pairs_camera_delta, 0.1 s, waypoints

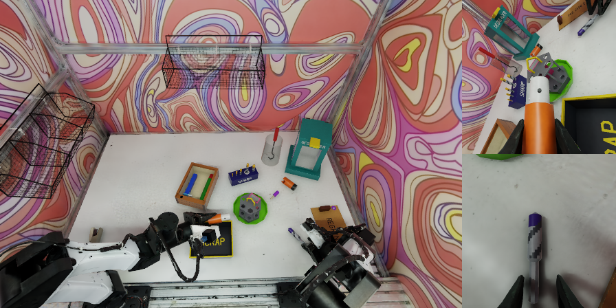R 278 325 841, -39 12 91, 77 -50 39, 35. L -59 222 782, 80 -20 57, 18 98 9, 28. Camera 874, 0 -64 -77

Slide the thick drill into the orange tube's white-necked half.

R: position x=-2 y=+6 z=+4 rotation rx=-0.9 ry=-0.1 rz=+0.8 grip=-1 | L: position x=+0 y=+0 z=+0 rotation rx=+0.0 ry=-0.1 rz=+0.0 grip=-28
